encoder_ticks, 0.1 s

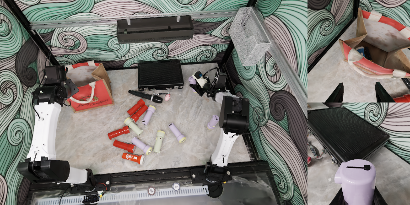R joints -13 119 71 8 -46 -41, 518 -296 90, 68 58 -44, 70 -69 17, 35. L joints 1 87 97 -62 -16 -30, 380 358 302, 60 29 -75, 55 -82 13, 46. Camera -111 -27 979, 50 -2 -87, -7 -100 -2
1899,3405,2858,2139,1527,1579,35,2056,3035,3146,1348,1861,1704,46

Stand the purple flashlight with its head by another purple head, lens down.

1863,3472,2863,2438,1472,1805,0,2056,3035,3146,1348,1861,1704,46
